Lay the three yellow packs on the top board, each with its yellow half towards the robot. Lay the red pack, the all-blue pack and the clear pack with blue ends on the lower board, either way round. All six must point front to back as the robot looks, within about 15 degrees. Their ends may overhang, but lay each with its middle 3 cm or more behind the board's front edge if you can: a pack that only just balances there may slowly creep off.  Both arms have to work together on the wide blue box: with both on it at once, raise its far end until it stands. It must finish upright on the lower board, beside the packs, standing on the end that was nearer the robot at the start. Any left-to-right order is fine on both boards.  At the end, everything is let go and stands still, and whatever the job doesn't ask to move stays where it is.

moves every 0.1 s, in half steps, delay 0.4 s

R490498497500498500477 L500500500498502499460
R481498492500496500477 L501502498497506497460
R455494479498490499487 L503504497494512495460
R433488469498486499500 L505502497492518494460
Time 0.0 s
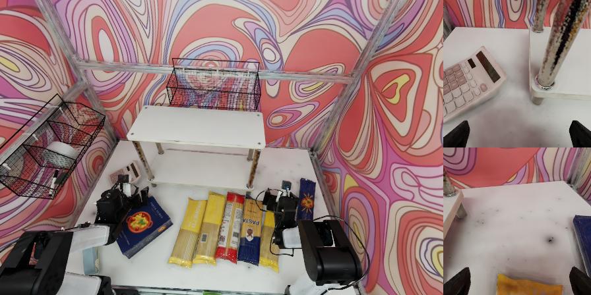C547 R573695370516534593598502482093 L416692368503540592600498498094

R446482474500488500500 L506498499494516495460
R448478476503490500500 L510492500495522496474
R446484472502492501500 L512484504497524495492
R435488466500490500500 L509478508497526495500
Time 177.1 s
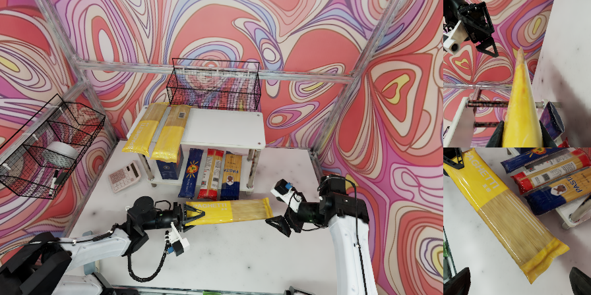C547 R548655327433565535552508585093 L493664327599507511494599489027

R508514496495502493500 L500470497518502491490
R508514496495502493500 L500470497518502491490
R505512497494502495500 L501470496518502491490
R505508497 L501470496516502490490
R503504497 L500472497515502491490
L500474497515502491490
L500476497513502493490
L500476497513502493490
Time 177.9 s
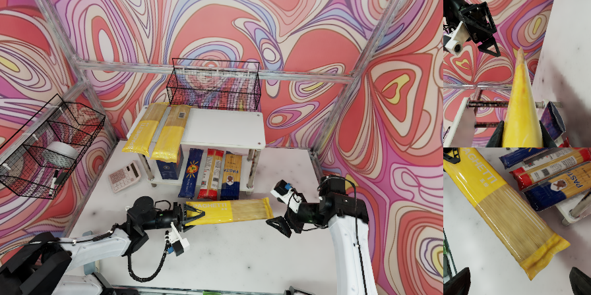C547 R549656327435567535553508584094 L493664327599507511494599490027

L500478497512502492490
L485478496511502493490
L472478493511500493490
L454470481512494492490
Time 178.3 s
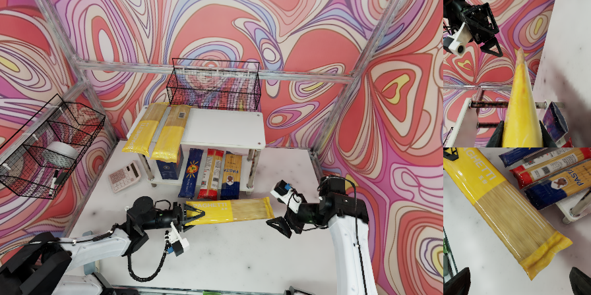C547 R549656327435568534553508584094 L493663326599506511495599491027

L439456471515486491490
L450430457517474485490
L464416453518464481490
L476416457514452480490
L478424464504444480490
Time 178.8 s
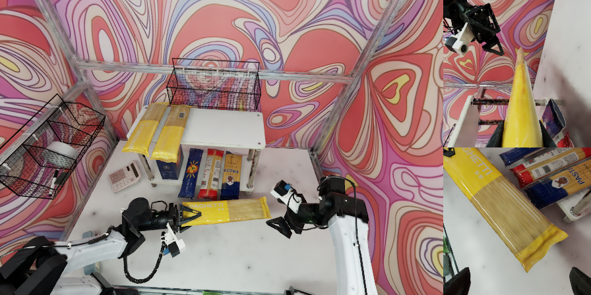C547 R549657327435568534553509584094 L489662325599505512496600492027

L470430489495436483490
L462432515490428487490
L456424544487422494490
L452400556491418495490
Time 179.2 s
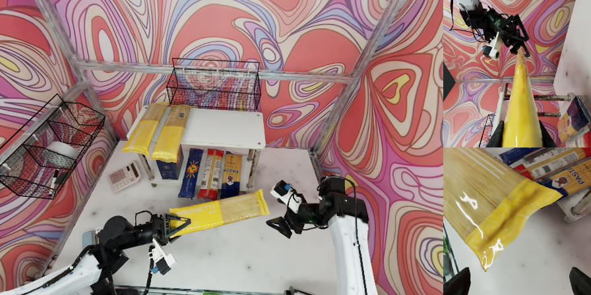C547 R549657327435568534553509584094 L484648312597492522507600505027

L445368556496420492490
L438348548500422487490
L444374540503438484490
L449384538502438488490
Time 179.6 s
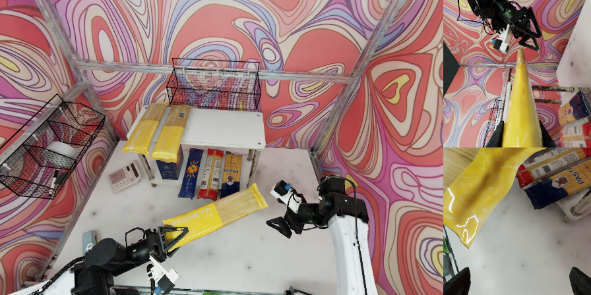C547 R549657327435568534553509584094 L484642306591494542506600502027

L453396536499438494490
L472408547498432499490
L483416553501432496490
L496442572501430493490
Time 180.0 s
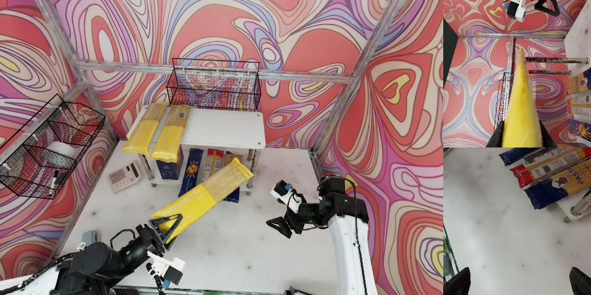C547 R549657327435568534553509584094 L480627309576494565505600504027

L508460579501432493490
L513462583500434490490
L515458584501438486490
L500452557504454483490
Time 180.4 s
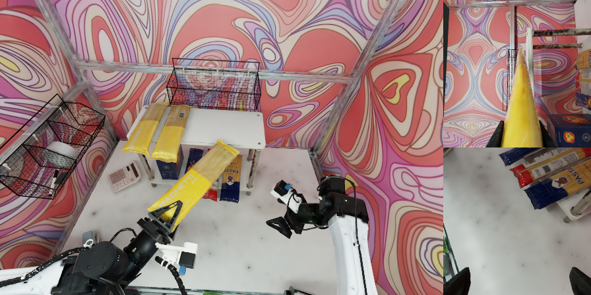C547 R549657327435568534553509584094 L481619315555497583498600505027

L492454558502466481490
L487462567501472483490
L492466571500476484490
L497480577499482486490
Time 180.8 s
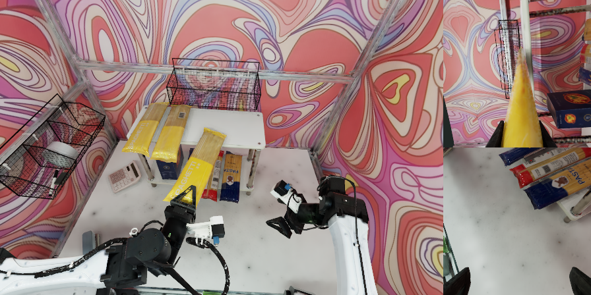C547 R549657327435568534553509584094 L488620327528499596491600503027

L502488577497492487490
L507490580496498489490
L510502583495502493490
L515514577494504498490
